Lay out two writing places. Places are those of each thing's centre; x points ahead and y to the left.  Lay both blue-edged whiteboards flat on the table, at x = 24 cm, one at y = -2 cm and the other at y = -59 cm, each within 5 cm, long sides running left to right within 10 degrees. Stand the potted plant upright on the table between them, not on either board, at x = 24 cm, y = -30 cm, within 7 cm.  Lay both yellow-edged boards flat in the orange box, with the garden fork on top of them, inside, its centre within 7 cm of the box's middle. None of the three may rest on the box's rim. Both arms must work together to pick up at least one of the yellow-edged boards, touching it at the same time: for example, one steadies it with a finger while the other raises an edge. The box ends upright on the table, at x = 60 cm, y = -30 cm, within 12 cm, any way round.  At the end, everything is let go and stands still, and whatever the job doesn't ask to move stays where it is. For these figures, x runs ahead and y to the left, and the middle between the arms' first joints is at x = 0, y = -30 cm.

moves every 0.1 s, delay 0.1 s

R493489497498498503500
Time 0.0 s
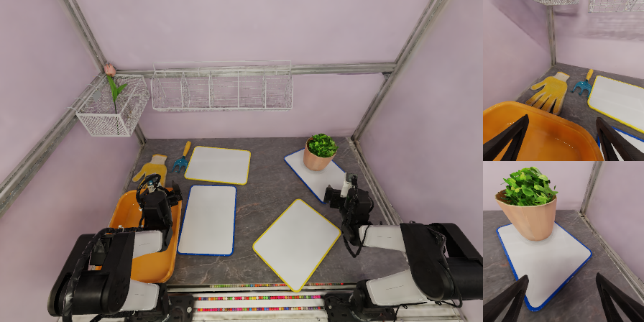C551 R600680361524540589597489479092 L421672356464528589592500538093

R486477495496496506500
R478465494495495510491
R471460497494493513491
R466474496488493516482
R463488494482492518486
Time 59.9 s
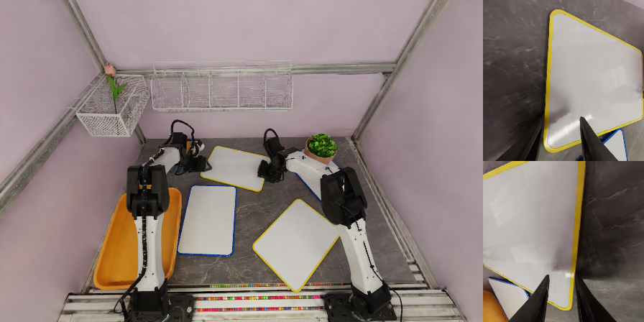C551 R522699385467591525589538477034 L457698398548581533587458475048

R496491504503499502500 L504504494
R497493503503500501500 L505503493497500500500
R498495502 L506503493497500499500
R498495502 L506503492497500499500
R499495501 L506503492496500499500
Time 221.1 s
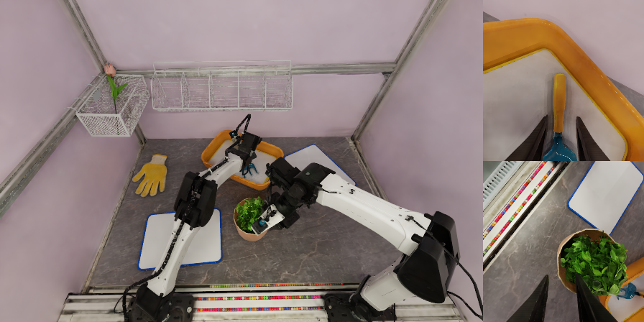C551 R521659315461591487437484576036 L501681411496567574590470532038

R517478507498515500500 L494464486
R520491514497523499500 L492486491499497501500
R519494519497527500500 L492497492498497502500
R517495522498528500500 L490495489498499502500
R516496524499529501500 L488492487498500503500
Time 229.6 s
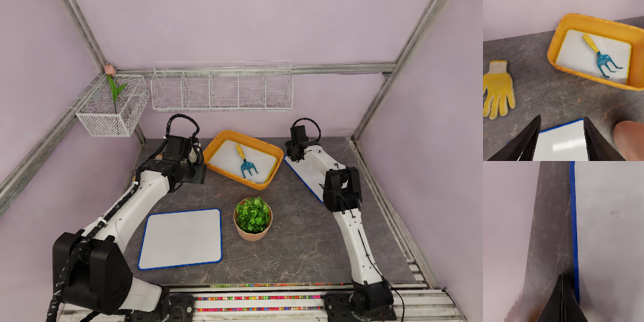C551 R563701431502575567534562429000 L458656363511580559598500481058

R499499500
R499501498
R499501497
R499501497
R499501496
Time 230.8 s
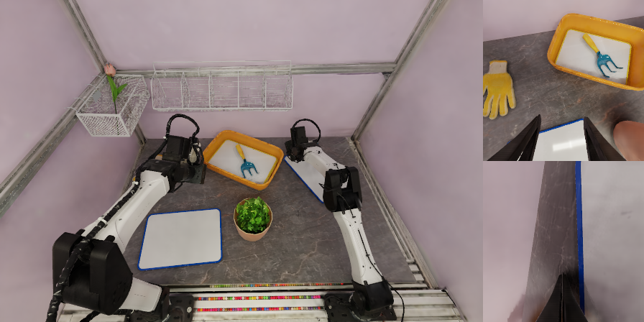C551 R563701432501573569533565431000 L458656363511580559598500481058

R500501496
R500502496
R500501496
R500501497
R501501497
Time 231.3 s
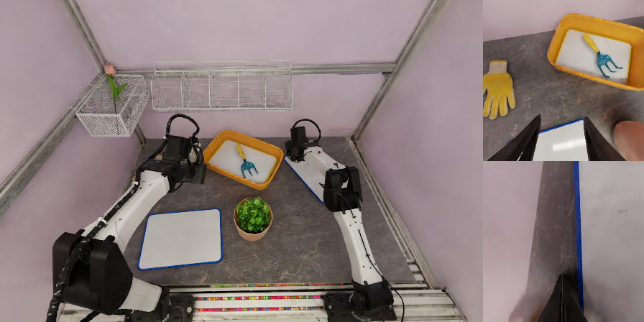C551 R563701432501573568532564430000 L458656363511580559598500481058

hold
hold
hold
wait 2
R501503499
R502505497
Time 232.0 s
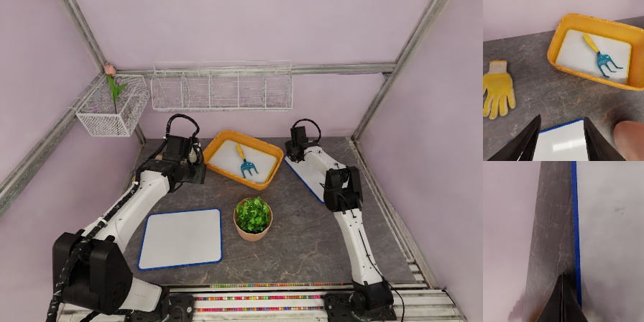C551 R563701431501574567532564430000 L458656363511580559598500481058

R503506495
R505506493
R507506489498500499500
R508506485497501499500
R509506483496501499500
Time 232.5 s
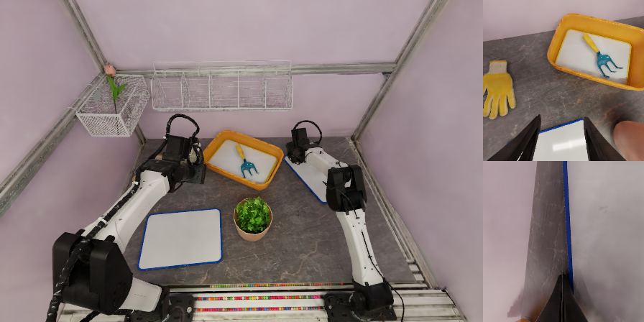C551 R563701427500574567532563430000 L458656363511580559598500481058

R510506482496502499500
R511506483496502499500
R512506483497502499500
R513506483497503500500
R514505483496503500500
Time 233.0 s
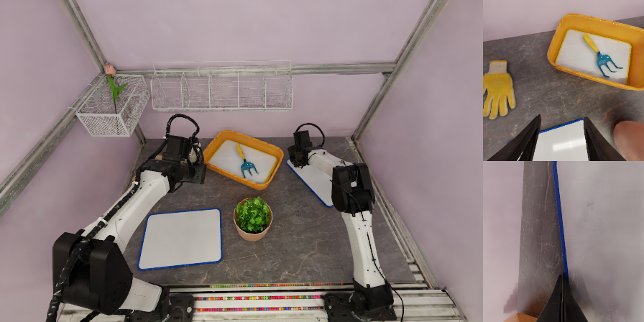C551 R565701420500577563532560427000 L458656363511580559598500481058

R514505484496503500500
R514505484496503499500
R514505483496503499500
R514505482496503499500
R512505488497503499500
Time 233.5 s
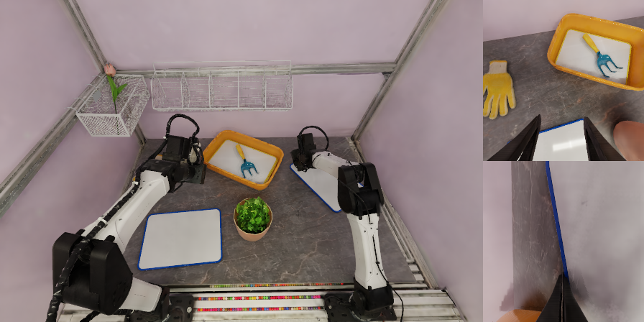C551 R568701413501580560531557424000 L458656363511580559598500481058

R512505489497503499500
R512505491498503499500
R512505489497503499500
R511504493498503499500
R511504494498503499500
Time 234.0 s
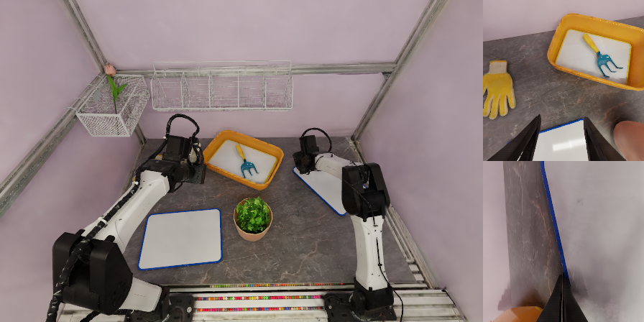C551 R570701409501581558530555422000 L458656363511580559598500481058

R511504493498503499500
R512504491498503499500
R512504491498503499500
R511504493498502499500
R510504496
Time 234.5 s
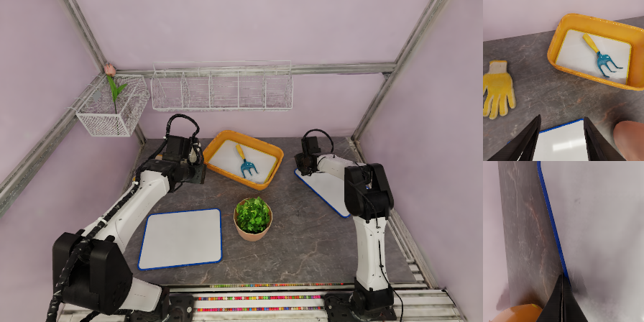C551 R571701406502582557529554421000 L458656363511580559598500481058

R509504498
R508504499
R508504499
R508504499
R508504499
R507504500
R507504500
R506504500
R505504500
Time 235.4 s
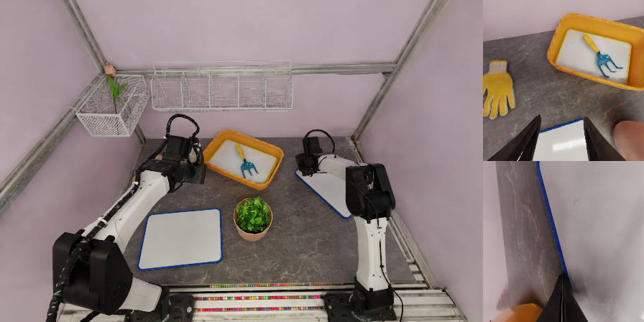C551 R572701406501583556529554421000 L458656363511580559598500481058

R504503500
R503503500
R503504500
R503503500
R503503500
R502503500
R501503500
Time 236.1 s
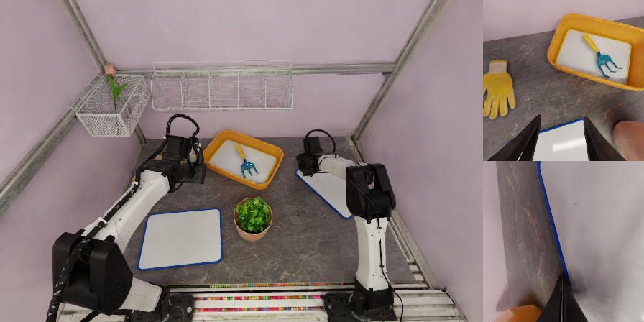C551 R573701406502583556529553420000 L458656363511580559598500481058

R501503500
R501503500
R500503500
R500503500
R500503500
R500503500
R500503500
R500503500
R499496501
R497488502
R494479505
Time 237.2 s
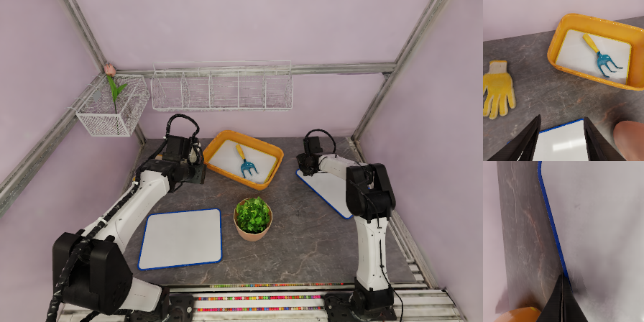C551 R574701406504583555529552420000 L458656363511580559598500481058

R492471507
R491462514502499502500
R490454521505498503500
R502453526508495505500
R513457527509491507500
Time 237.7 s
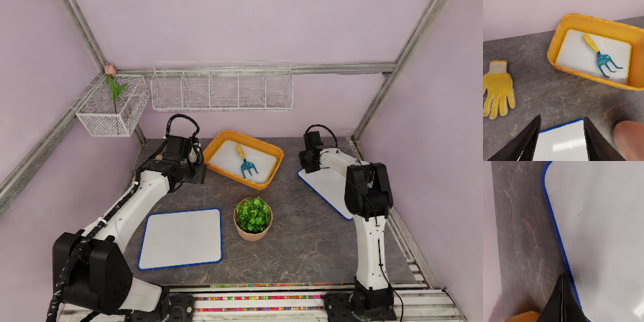C551 R578697407508587549528545415000 L458656363511580559598500481058

R512464523509490507500
R514467524509487508500
R510467526510484509500
R504465528511484509500
R507465529512483509500
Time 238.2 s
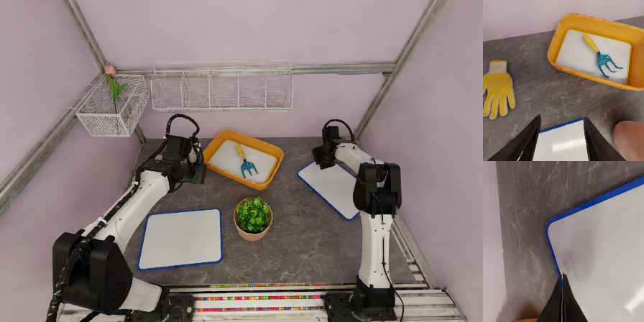C551 R594697410503589546530543415000 L458656363511580559598500481058

R512467528513483509500
R510468527513483508500
R511470525513483508500
R507470525513483508500
R503469525513484507500
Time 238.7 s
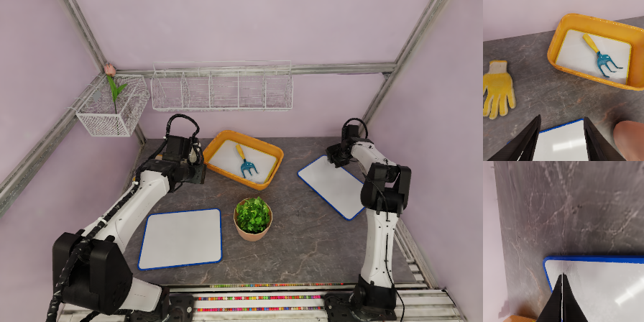C551 R609699412493589545536545418000 L458656363511580559598500481058

R497468524513485506500
R493467523513487506500
R490467523513488506500
R490467523514489505500
R491467523514490505500
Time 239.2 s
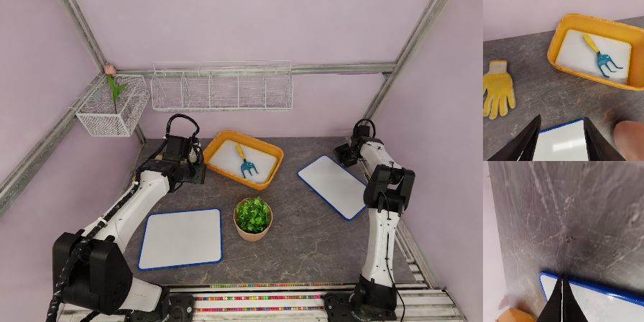C551 R616700413486588545540546421000 L458656363511580559598500481058

R491468522513490504500
R491467523513491504500
R490466523513491504500
R489465523514491504500
R487464523514492504500
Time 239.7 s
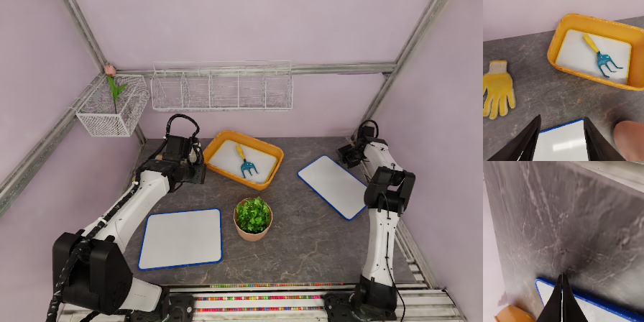C551 R619701414484588544542546422000 L458656363511580559598500481058

R485464522514493503500
R484464523514493503500
R483464523514494503500
R483464523514494503500
R483464523514494503500
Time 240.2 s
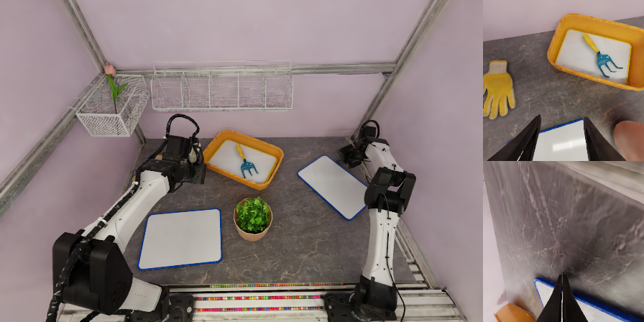C551 R619701413482588544542547422000 L458656363511580559598500481058

R485465523514495502500
R490468520512496501500
R491473514509497501500
R493477509506498500500
R496484504504499500500
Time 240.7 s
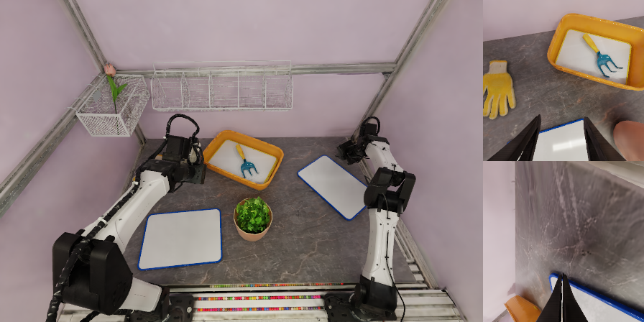C551 R616696419478583551544555429000 L458656363511580559598500481058

R500489501
R502493500
R502501498
R502507496
R502509496497501500500
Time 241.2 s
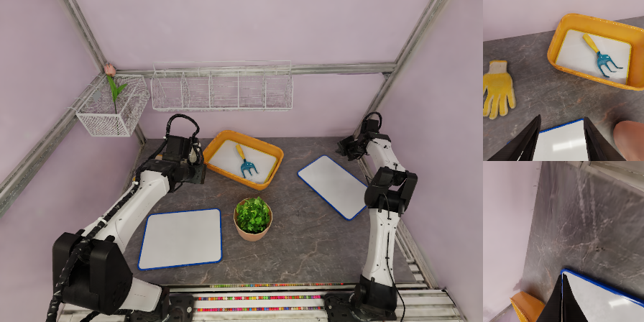C551 R616691420478581555544558432000 L458656363511580559598500481058

R502509496
R501507497
R501507497
R501506497
R501506497
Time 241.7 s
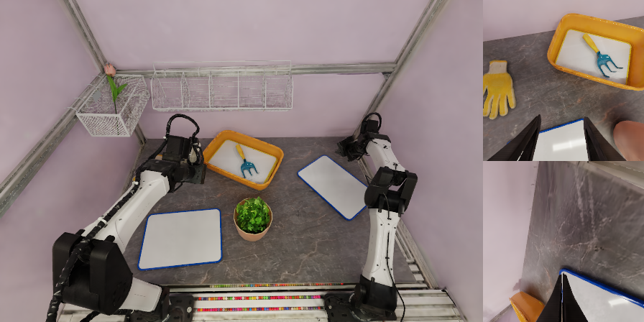C551 R616691420478581554544558431000 L458656363511580559598500481058

R501506498
R501503499
R501502500
hold
hold
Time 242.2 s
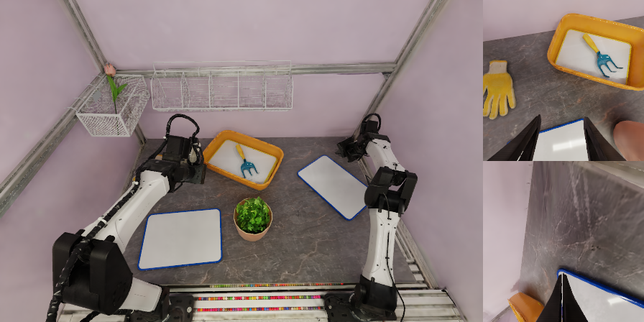C551 R616692419478582553544556430000 L458656363511580559598500481058

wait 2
R503509498
R506517495
R505522494
R505515497
R506503504505499499500
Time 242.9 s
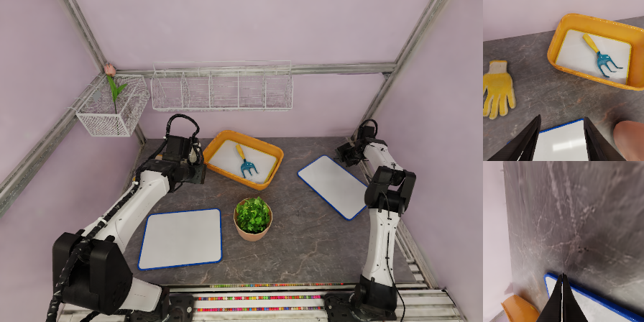C551 R616701416477584549543553427000 L458656363511580559598500481058

R506500507506499499500
R504502504504499499500
R503504502503499499500
R501504500
R499505497
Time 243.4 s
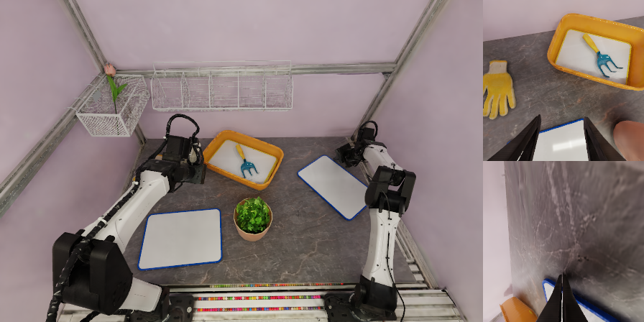C551 R617701418478582553544557430000 L458656363511580559598500481058

R495505493
R491505489
R483505485497499500500
R477505481495499500500
R470505480493498500500
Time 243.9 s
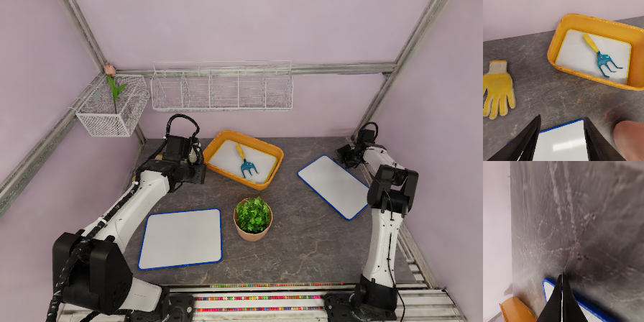C551 R616701416479581555545558432000 L458656363511580559598500481058

R465505479493498499500
R464506479493497499500
R465506477493498499500
R468506477493498500500
R469505476492498500500
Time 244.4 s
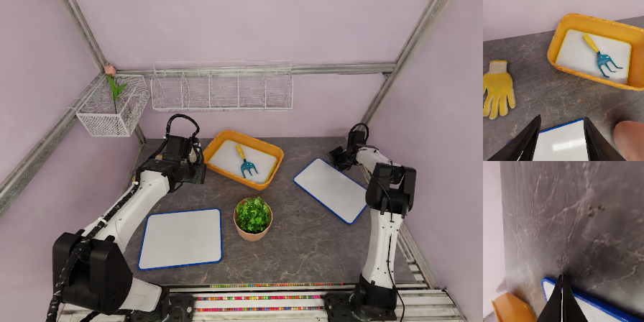C551 R604701411480584551548554431000 L458656363511580559598500481058

R470505474492498500500
R470505472492498499500
R470505470492498499500
R470505470492498499500
R471505470492499499500
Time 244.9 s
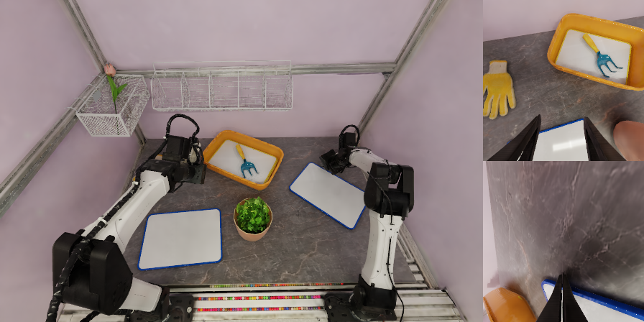C551 R595701405480587546551549429000 L458656363511580559598500481058

R473505469492499499500
R480505475493499500500
R482505476494499500500
R485505476494499499500
R484505474494499499500
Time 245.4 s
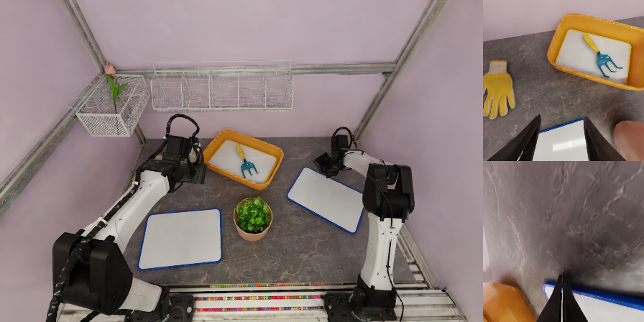C551 R588701399480588543553546429000 L458656363511580559598500481058

R486505478494499500500
R487505479494499500500
R490505480494499500500
R489505478494499500500
R488505478494499500500
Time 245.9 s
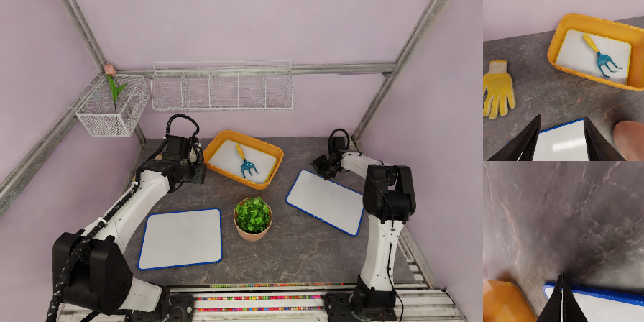C551 R585701396481589541554545428000 L458656363511580559598500481058

R488505477494499500500
R488505478494499500500
R491505480494499500500
R493505483494500500500
R494505484495500500500
